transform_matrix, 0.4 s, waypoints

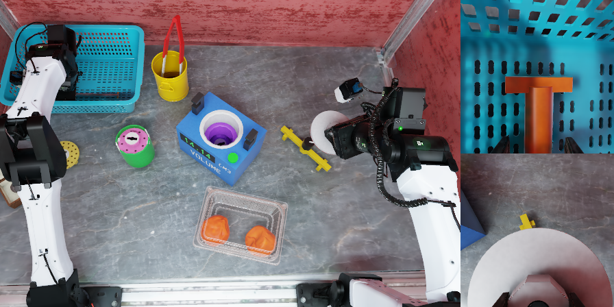R 345 -279 206, 56 22 -80, 37 -93 0, 36. L 550 427 24, 20 43 -88, 97 3 23, 36. Camera 13 2 851, 39 -6 -92, -2 -100 6
right matrix: 0.743 0.367 0.560 0.345 0.293 -0.930 0.220 -0.279 0.602 0.001 -0.798 0.206; gripper: 0.036
left matrix: -0.129 0.972 0.196 0.550 0.901 0.032 0.432 0.427 0.414 0.232 -0.880 0.024; gripper: 0.036

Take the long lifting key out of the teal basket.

right matrix: 0.745 0.363 0.559 0.345 0.294 -0.932 0.213 -0.278 0.598 0.006 -0.801 0.207; gripper: 0.026
left matrix: -0.109 0.974 0.199 0.552 0.910 0.017 0.415 0.425 0.401 0.226 -0.888 0.020; gripper: 0.000
